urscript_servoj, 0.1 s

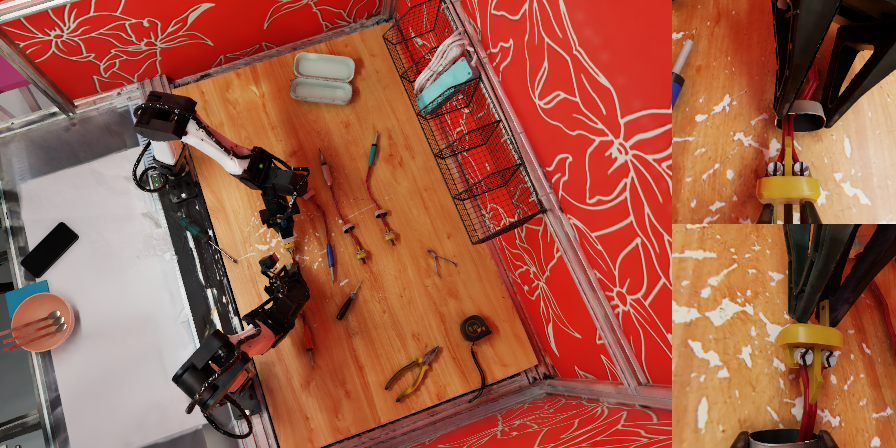R joints 31 86 15 29 -30 -52, 219 -79 28, 32 76 -57, 91 -8 40, 33. L joints -37 101 50 -8 37 43, 236 -4 50, -3 -73 -68, -100 2 3, 14. Camera 246 -350 1400, 9 24 -97, 94 -33 1
servoj([0.5355, 1.4949, 0.2653, 0.5055, -0.5171, -0.9146]) # right
rq_move(164) # right
servoj([-0.6496, 1.7606, 0.8700, -0.1460, 0.6385, 0.7431]) # left
rq_move(217) # left

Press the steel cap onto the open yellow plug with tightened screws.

servoj([0.5836, 1.4972, 0.3177, 0.4979, -0.4690, -0.8815]) # right
rq_move(193) # right
servoj([-0.6496, 1.7609, 0.8689, -0.1428, 0.6396, 0.7424]) # left
rq_move(255) # left
